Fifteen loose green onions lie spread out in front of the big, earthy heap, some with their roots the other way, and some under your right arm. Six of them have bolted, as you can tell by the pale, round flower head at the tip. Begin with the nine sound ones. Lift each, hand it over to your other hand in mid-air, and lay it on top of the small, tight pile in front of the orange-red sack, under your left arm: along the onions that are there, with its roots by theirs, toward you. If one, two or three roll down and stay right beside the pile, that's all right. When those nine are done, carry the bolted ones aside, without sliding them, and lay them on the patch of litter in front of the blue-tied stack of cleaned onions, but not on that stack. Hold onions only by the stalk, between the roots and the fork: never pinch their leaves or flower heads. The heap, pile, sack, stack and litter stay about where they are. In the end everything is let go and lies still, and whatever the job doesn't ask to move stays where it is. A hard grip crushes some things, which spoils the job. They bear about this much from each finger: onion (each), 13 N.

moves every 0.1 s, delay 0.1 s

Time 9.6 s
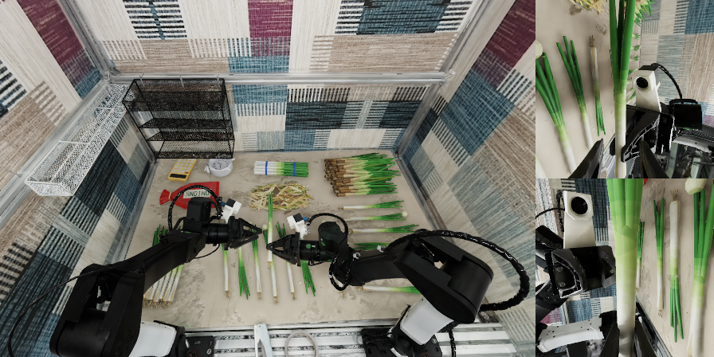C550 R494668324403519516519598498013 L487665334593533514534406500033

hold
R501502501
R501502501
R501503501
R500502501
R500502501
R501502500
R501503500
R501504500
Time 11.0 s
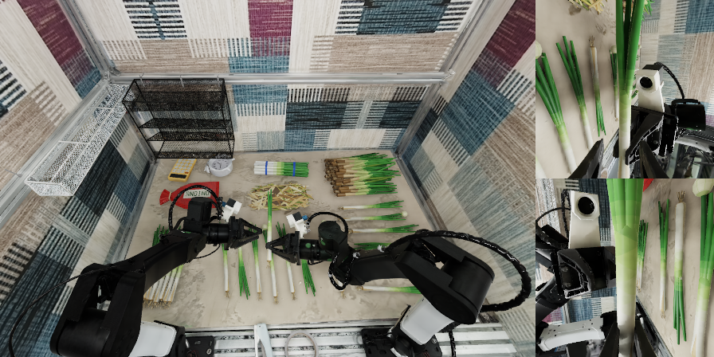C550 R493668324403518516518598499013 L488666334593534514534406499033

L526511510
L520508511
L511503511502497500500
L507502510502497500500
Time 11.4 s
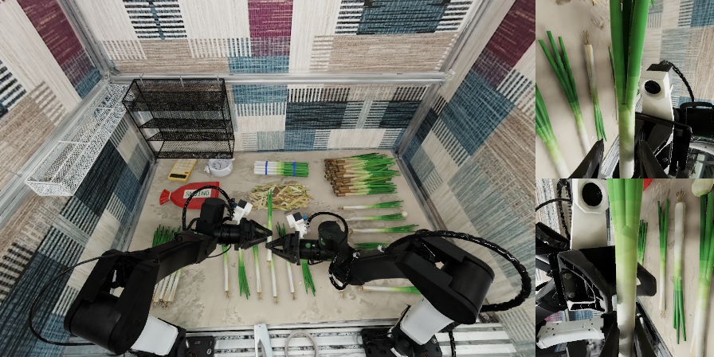C550 R493668324403518516518598499013 L495669335593534512535406497033

L504501508
L504502505
L504503504500499500488
L504503504499499500488
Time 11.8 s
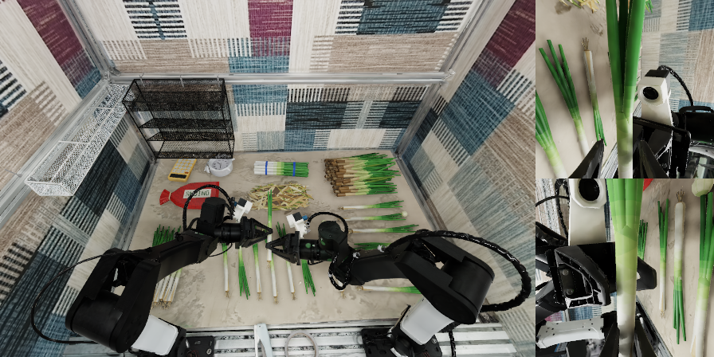C550 R493668324403518516518598499013 L496669336593534514535406496031

L504503503499499500483
L502501503500499500489
L501501502500499500494
L500501502
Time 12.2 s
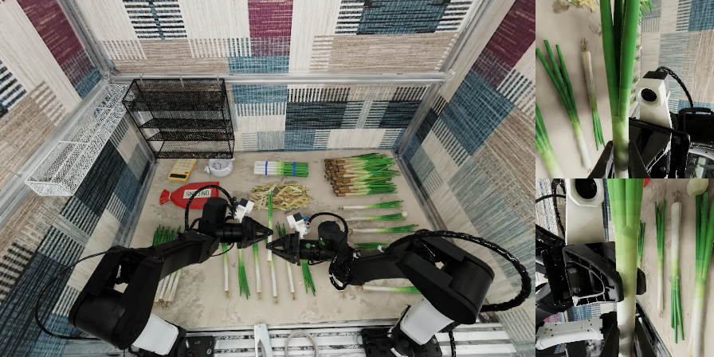C550 R494668324403520517519598498013 L497669336593533514534406497013

R500498499 L499501502
R499498499 L499501502
R499498499
R499498499
R499498499
R499498500
R499498500
R499498500
R499498500
R499498500
R499498500
R499499499500500500524
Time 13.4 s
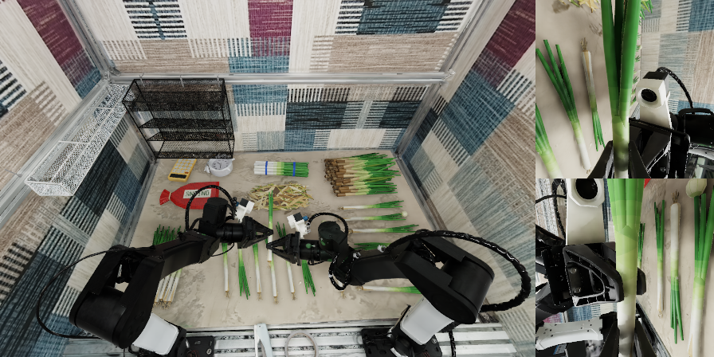C550 R494669325403520517519598498013 L497669337593533514534406497013

R500500499500500500524
R515501498499503496513 L491496497
R531503496497507492500 L483490494501502500500
R546504497495517483500 L466489490501502510500
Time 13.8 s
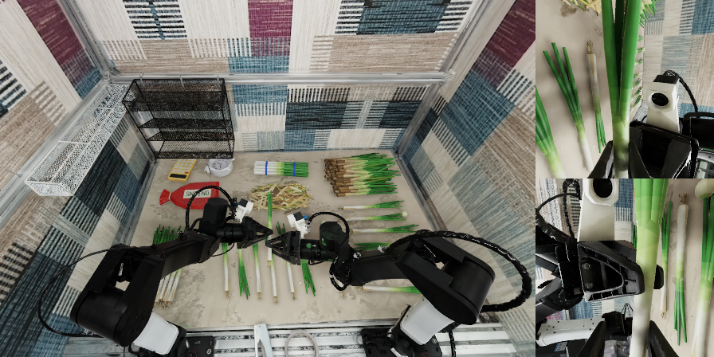C550 R495667324403517517518598501036 L496671337592535516536407498013

R554508501494526475500 L454485486502502518500
R557523505488533467500 L442487480504504528500
R562543507482537461500 L432497472502504535500
R566559506475538457500 L424514463497504542500
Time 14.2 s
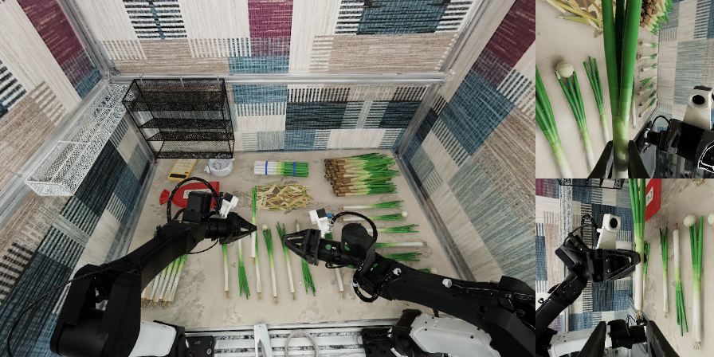C550 R507656324410524538526597500036 L481667339584551521553415494013

R571558506472540456500 L421524457494503545500
R574547505472541459500 L420525456493503546500
R577540501472541462500 L419521459494503546500
R581538498470541464500 L417517464495503547500
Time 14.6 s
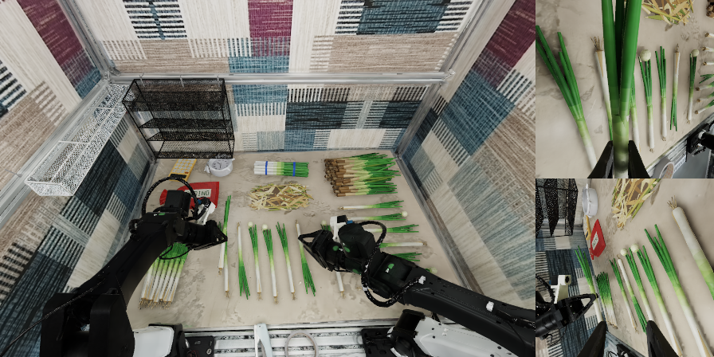C550 R521664327439556555548582469036 L457673332554582520584446497013

R583536494468541466500 L416514467496502547500
R584535491466541468500 L418512470497501546500
R585534488465540470500 L420513469496500544500
R583533484463539473500 L427514470495499540500
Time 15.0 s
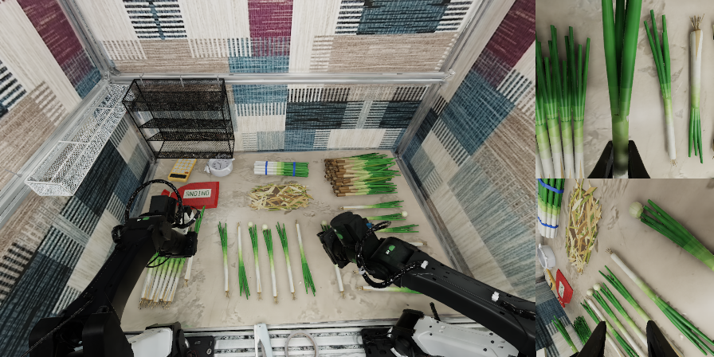C550 R537669331473581553547559434036 L432678325512597519599488497013

R581532480462538476500 L434512474495499537500
R576530477461537479500 L445508482498499526500
R571528474461536483500 L453504486500499517500
R561524471465529487500 L469500492501500510500
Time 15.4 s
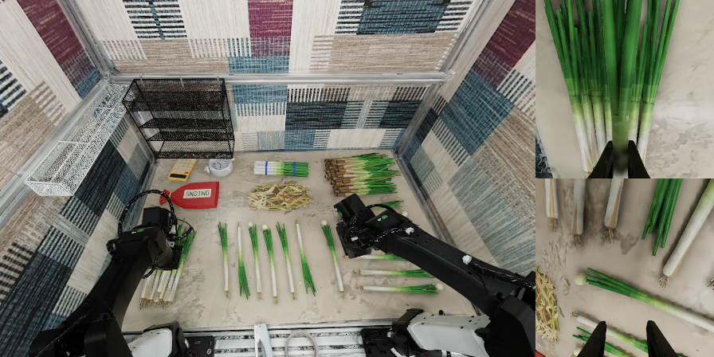C550 R556678334503595530523528407036 L413683318481597514598520497013

R553519469470522491500 L485499495501501505500
R537510468478513493500 L496498498501502503500
R523502470483507494500 L500499496
R514499472486503494500 L501499496
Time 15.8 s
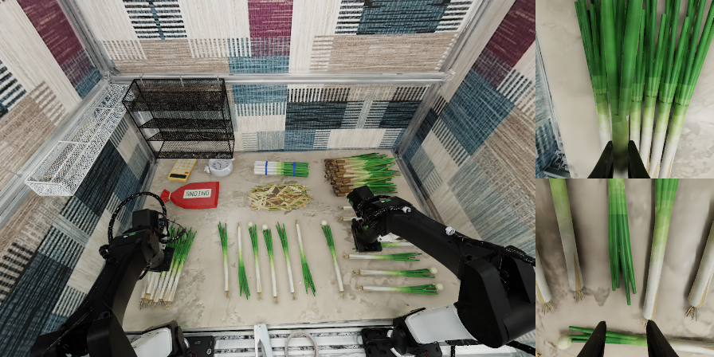C550 R569684334510599511502511401036 L407683318475596515597526497013

R512498472487502494500 L501500495
R513498473487502493500 L501500495
R513498473487501493500 L501500497
R512499475488501493500 L501500498
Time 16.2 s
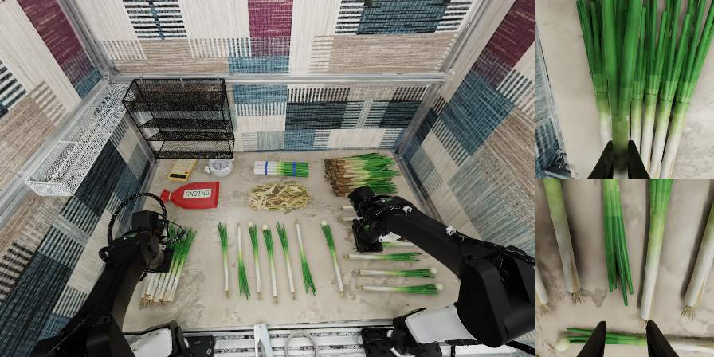C550 R569684333510599509501509400036 L407683317474595515596527497013

R512500476489501494500
R511500479490501494500
R509500482492501495500
R506500487494500497500
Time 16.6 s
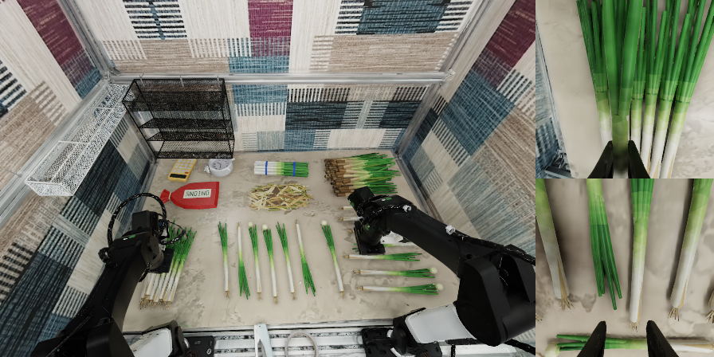C550 R571684330513599503500503400036 L407683317474595515596527497013

R504500491496500498500
R502500494
R501500497
hold
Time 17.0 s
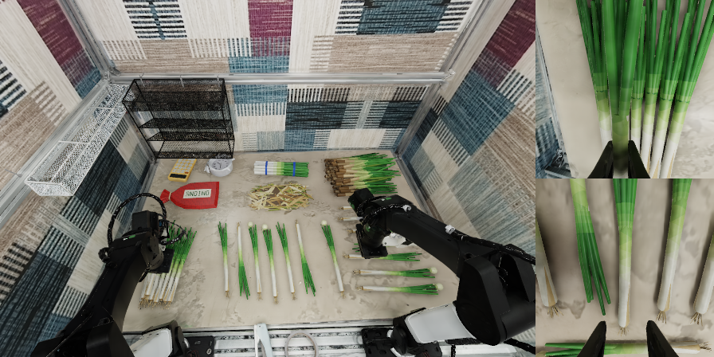C550 R572684327515599499500499400036 L407683317474595515596527497013

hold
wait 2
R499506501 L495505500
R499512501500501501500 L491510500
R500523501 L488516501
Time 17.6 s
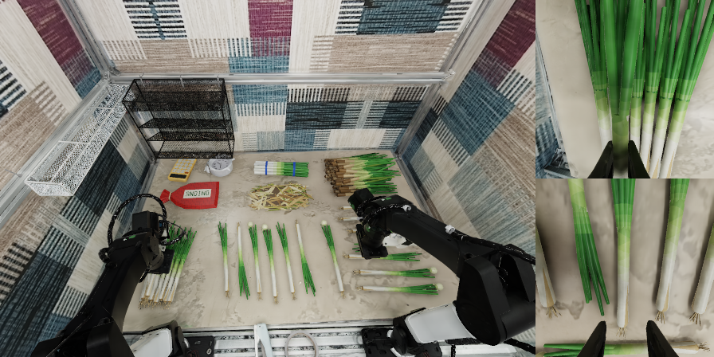C550 R572684327515599499500499400036 L407684316474595514596527497013

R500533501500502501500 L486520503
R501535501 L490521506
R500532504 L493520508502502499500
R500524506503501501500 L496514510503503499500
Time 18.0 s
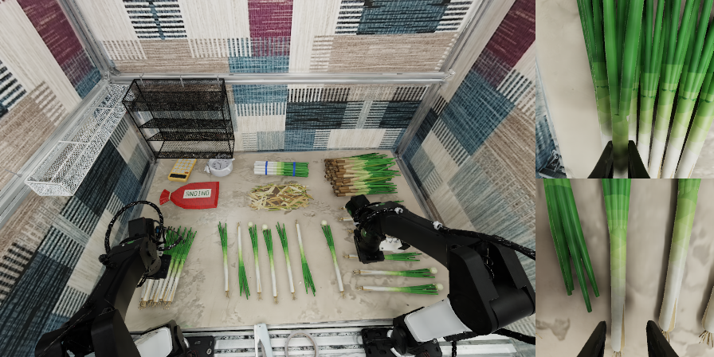C550 R572692326516599496500496400036 L404690314473596512596527498013

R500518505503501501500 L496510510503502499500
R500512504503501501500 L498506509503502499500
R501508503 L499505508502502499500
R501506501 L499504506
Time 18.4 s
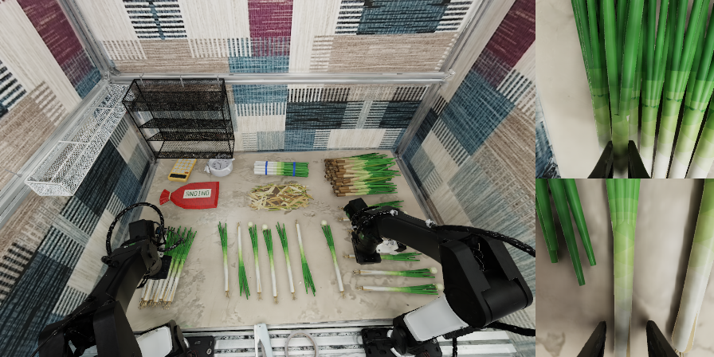C550 R572697327516599498500498400036 L403692315473595514596528498013

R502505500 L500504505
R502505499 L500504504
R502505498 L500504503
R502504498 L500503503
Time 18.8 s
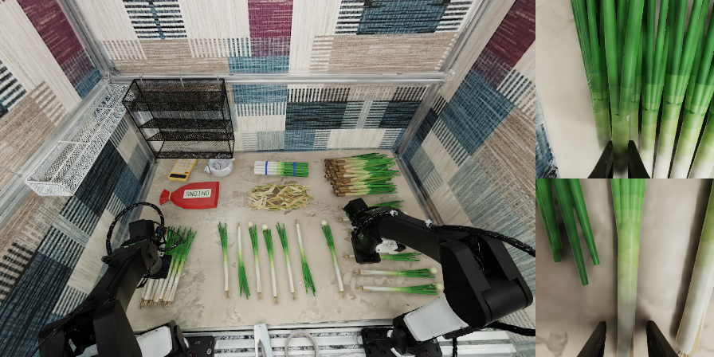C550 R572697327515599499500499400036 L403692316473595514596527497013

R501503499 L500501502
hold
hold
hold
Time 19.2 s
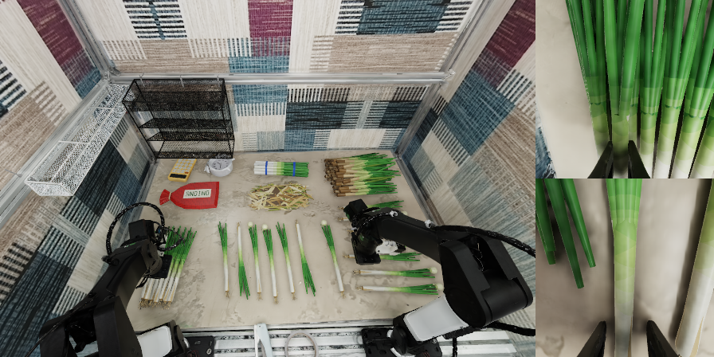C550 R572698327515599499500499400037 L403693316474595515596526497013

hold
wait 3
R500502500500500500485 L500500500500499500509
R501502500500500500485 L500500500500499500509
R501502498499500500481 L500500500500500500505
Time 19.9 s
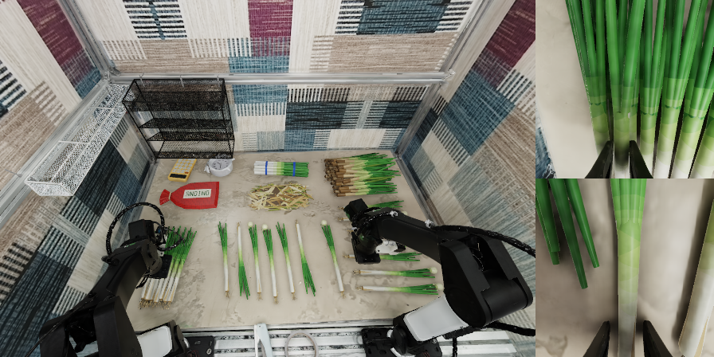C550 R572698328515599500499500400026 L403693316474595515596526497018

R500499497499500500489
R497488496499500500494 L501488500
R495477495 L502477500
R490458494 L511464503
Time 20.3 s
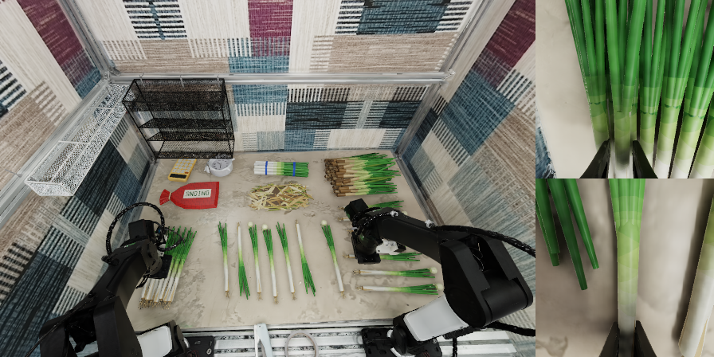C550 R572698327515599500498500400013 L403693316475596514596526496021

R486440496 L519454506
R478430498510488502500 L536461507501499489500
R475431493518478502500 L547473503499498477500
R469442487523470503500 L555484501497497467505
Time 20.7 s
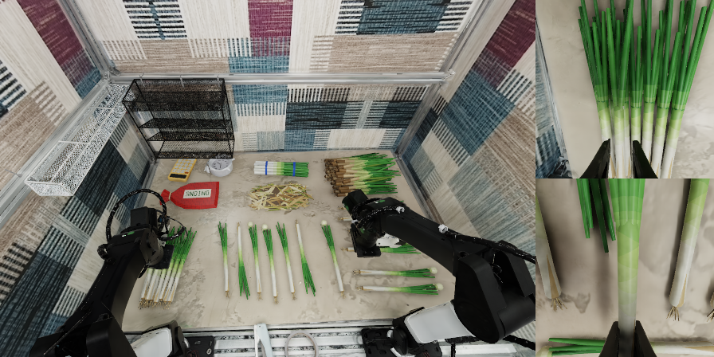C550 R567684329513599507502506400013 L409680321478596519597523495021

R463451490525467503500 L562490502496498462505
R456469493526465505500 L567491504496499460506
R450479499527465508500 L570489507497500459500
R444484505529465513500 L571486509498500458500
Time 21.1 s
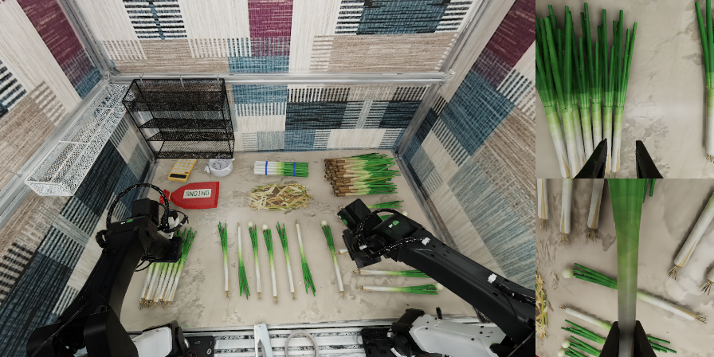C550 R555672324502595532533530410013 L424678323510598516599490497028

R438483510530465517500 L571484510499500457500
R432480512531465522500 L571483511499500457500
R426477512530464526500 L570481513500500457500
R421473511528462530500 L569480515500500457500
